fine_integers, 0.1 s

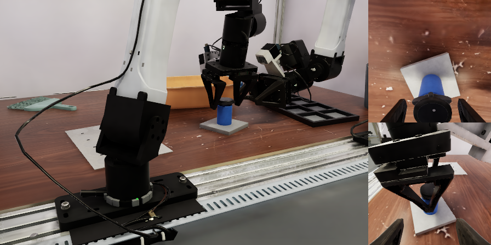R 224 -66 65, -8 98 -16, 100 8 -1, 66. L 216 5 65, 16 2 -99, 9 -100 -1, 65. Camera -429 419 266, 86 -41 -32, -43 -90 0
22436,-6639,6490,-12718,-13600,-10625,6581,21608,492,6538,-31104,-1349,-2570,6457

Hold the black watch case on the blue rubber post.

22437,-6638,6480,-12721,-13597,-10622,6598,21720,513,8315,-31494,-1425,-2975,6582
